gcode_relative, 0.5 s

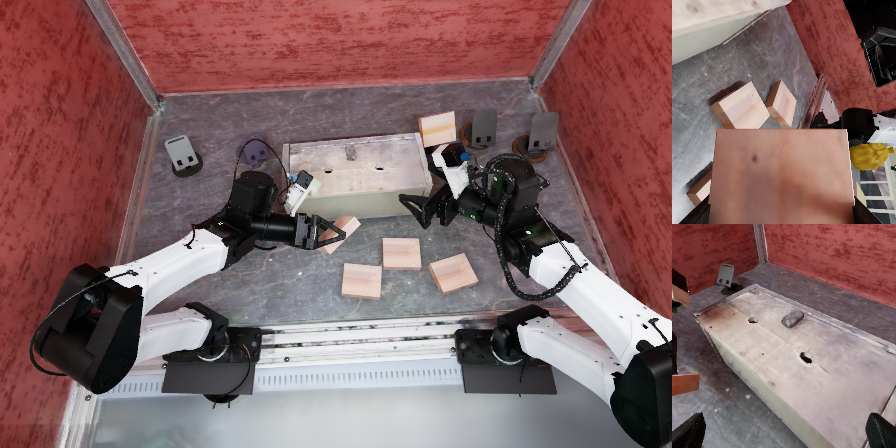R 278 -119 211, 60 74 -32, 76 -65 -7, 94. L 197 54 150, 7 -93 -37, -45 -36 82, 72. Camera -138 35 845, 46 2 -89, 1 -100 -1

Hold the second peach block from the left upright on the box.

T1 G91 G1 X-44.8 Y35.4 Z9.5 A4.1 B-5.2 C2.5 S95.4
T2 G91 G1 X8.4 Y-11.0 Z20.6 A-7.3 B10.0 C2.3 S31.2
